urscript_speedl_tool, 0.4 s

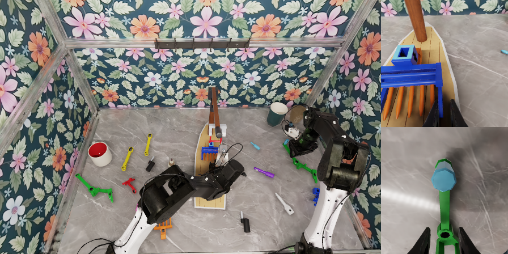R 476 859 535, -4 100 2, 95 3 30, 36. L 135 858 506, 10 46 88, 99 -2 -10, 16. Camera 900, 0 78 63, 100 0 0

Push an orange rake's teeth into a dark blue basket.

speedl(in_tool([0.000, 0.002, 0.056, 0.00, 0.01, 0.01]), a=5) # right
rq_move(158) # right
speedl(in_tool([-0.005, -0.005, -0.090, 0.01, -0.01, -0.01]), a=5) # left
rq_move(209) # left
